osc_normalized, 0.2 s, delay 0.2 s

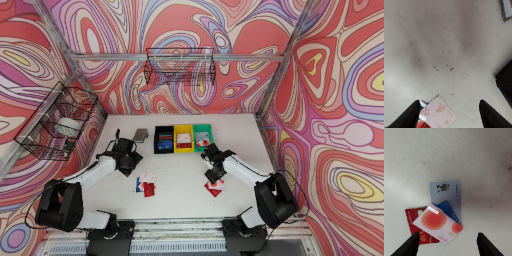R 240 -192 66, 18 0 -98, 59 -80 11, 73. L 303 246 72, 36 -3 -93, 75 -58 31, 73. Camera -127 -58 908, 63 -1 -77, -1 -100 0

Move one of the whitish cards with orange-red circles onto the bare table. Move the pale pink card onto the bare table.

[-0.003, 0.006, -0.009, -0.006, 0.017, 0.425, -0.58, -0.048, -0.034, -0.009, -0.026, 0.121, 0.148, -0.59]
